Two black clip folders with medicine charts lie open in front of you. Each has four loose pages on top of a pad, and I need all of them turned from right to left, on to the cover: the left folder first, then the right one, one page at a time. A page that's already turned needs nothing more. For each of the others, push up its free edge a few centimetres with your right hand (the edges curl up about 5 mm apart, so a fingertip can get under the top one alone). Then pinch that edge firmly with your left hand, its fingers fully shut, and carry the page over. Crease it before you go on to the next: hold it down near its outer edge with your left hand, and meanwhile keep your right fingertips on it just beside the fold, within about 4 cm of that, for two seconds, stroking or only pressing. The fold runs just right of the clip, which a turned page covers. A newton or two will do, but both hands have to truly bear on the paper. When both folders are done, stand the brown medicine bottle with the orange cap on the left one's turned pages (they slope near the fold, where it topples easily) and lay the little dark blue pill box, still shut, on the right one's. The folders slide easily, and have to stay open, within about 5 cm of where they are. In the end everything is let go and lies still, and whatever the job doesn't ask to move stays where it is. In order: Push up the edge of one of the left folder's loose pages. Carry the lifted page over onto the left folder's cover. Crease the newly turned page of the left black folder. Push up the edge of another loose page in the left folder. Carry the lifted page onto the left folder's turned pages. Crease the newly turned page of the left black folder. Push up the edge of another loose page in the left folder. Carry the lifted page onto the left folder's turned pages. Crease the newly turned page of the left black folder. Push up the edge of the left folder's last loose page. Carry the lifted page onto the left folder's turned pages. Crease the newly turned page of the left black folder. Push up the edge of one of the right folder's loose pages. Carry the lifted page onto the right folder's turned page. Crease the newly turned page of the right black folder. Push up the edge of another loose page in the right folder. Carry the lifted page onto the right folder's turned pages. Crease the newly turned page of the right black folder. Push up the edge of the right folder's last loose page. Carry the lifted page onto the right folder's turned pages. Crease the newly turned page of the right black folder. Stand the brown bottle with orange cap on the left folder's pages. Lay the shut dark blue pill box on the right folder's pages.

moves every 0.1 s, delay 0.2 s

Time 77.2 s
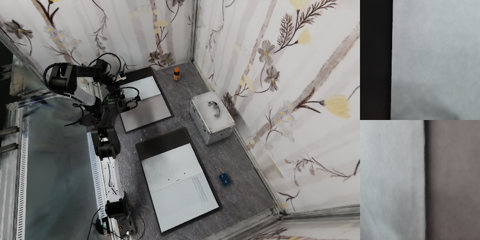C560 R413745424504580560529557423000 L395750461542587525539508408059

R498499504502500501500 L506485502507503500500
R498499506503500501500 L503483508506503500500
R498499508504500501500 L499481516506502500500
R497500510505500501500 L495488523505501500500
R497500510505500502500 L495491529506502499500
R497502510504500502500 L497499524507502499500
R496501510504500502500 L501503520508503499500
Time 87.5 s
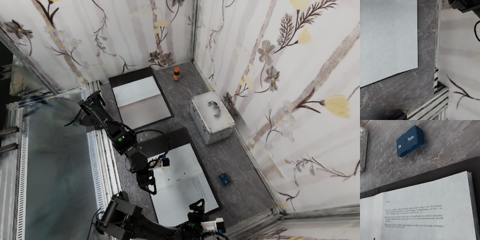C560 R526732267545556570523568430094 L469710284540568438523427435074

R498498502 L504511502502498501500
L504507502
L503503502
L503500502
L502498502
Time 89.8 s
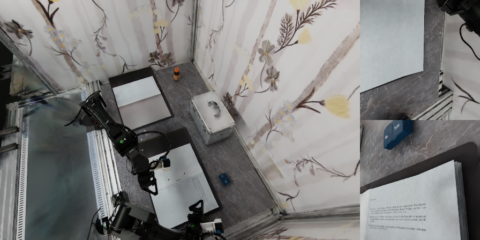C560 R526742267544553573523571434094 L470713284540570440525429434074

R497509502498501505500
R497508502499501504500
R497507502499501504500
R497507502499501504500
R497507502499501504500
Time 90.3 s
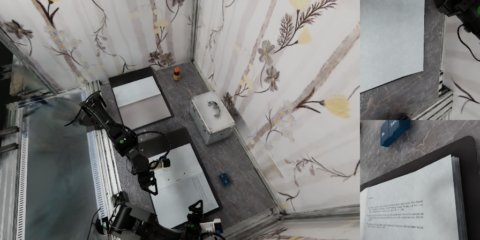C560 R526743267544553572522572434094 L470713284540570440525429434074

R497507502499500504500
R497507502499500504500
R497507502499500503500
R497506502498500503500
R498506501498500503500
R497506501
R498505501
R498505501
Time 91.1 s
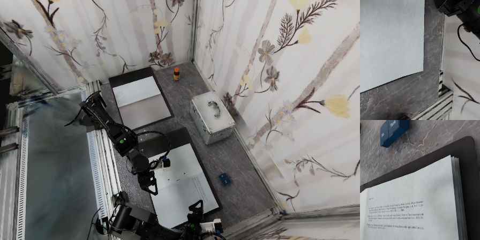C560 R526743267544553572522572434094 L470713284540570440525429434074

R498505501
R498505501
R498505501
R498505501
R498505501
R498505501
R498503501499499500500
R499500500500499498500
R500497500
R502494498
R503492498
R504490497
R504490497
R504490497
R504490497500499496500
R505490497500499496500
R505490497500499496500
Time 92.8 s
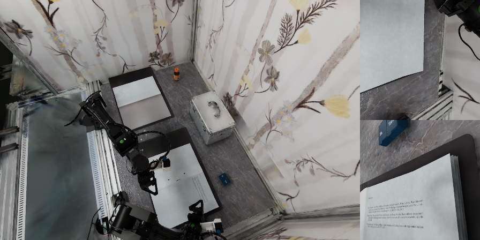C560 R526743267543555572520572433094 L470713284540570440525429434074

R505491498500499495500
R504492499500499496500
R503494500501500497500
R503494500501500497500
R502494500
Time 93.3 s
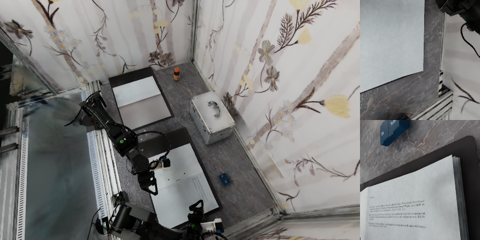C560 R526742267542555572521571433094 L470713284540570440525429434074

R502495500
R502495500
R501496500
R500497500
R500497500
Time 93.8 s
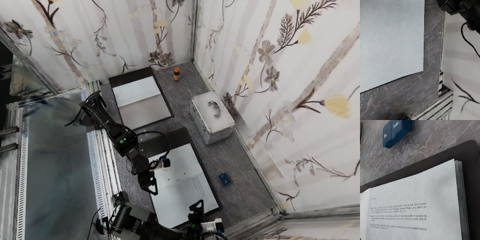C560 R526742267543554573523571434094 L470713284540570440525429434074

R500498500
hold
hold
hold
hold
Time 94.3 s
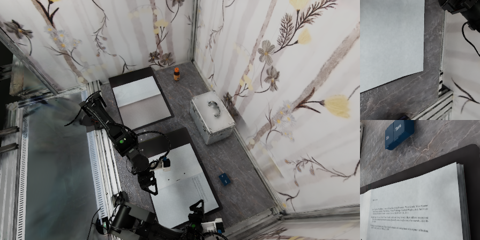C560 R527741267543553573524571434094 L470713284540570440525429434074

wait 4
R498501504500499501500
R498501508500497501500
R498501514500496501500
R497501517500495501500
R497501519500494500500
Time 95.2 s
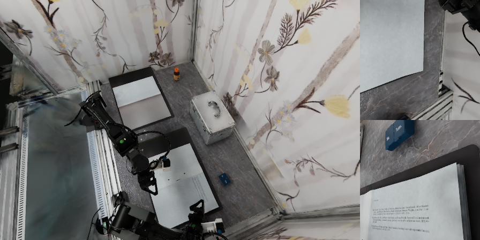C560 R527741268543553573523571434094 L470713284540569440525429434074

R497501516500495500500
R497498515500498500500
R496495515
R495489516501500501500
R497485515501501502500
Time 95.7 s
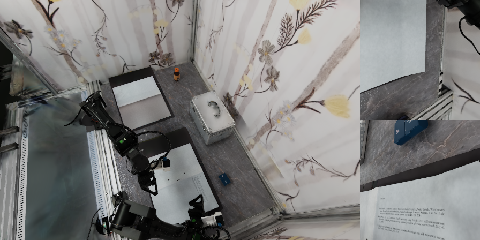C560 R526740274539553575526572436094 L470713284540569440525429434074

R497477514502501504500
R496472515503500506500
R494469517504500508500
R495466519505500509500
R492469525505500508500
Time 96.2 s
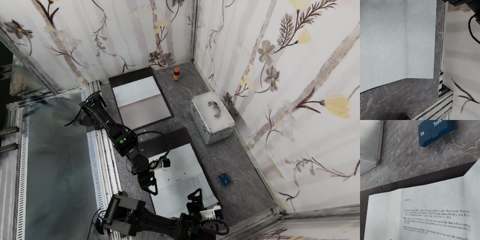C560 R524732279539552576525574437094 L470713284540569440525429434074

R490473529505499507500
R488477532504499506500
R488480532504499506500
R490488525503500506500
R493494518502501505500
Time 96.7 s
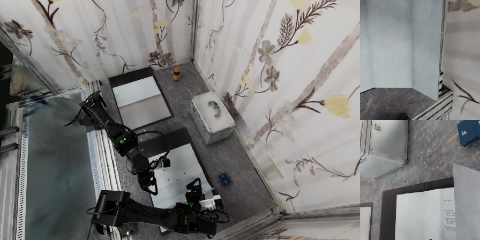C560 R521719291534550580522578442094 L470713284540569440525429434074

R497500509501501504500
R500503503
R502504501
R502504501
R502504501
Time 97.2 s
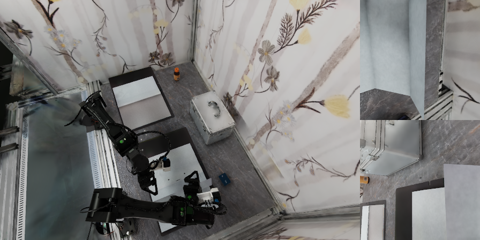C560 R519716295532549581519581444094 L470713284540569440525429434074

R502504501
R502503501
R501504501
R501504500
R501504499
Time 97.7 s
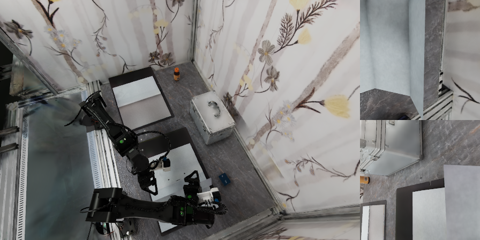C560 R519716296532549581519581444094 L470713284540569440525429434074

R501504499
R501503499
R501503499
R500503499
hold
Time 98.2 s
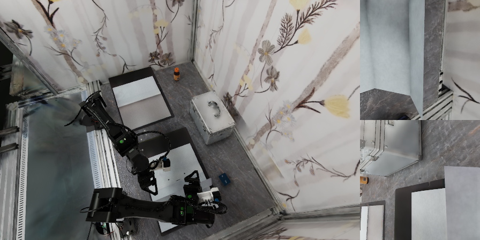C560 R519717296532549581519580444094 L470713284540569440525429434074

hold
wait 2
L503510496502499501500
L506519492504499502500
L510527487505499502500
L512542484507498504500
